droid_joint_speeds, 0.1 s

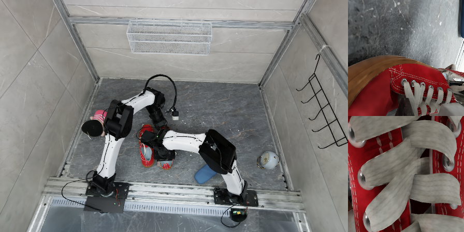R joints 66 117 83 -54 4 60, 168 40 30, 7 -1 -100, 9 -100 2, 30. L joints -25 133 104 -82 37 43, 297 52 59, -50 -42 -75, -70 -32 64, 0. Camera -174 -27 938, 56 3 -83, 6 -100 0

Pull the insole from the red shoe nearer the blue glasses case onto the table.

[-0.02, 0.01, -0.11, 0.12, -0.03, 0.00, 0.54, 0.00, 0.00, -0.01, 0.01, 0.00, 0.00, 0.99]
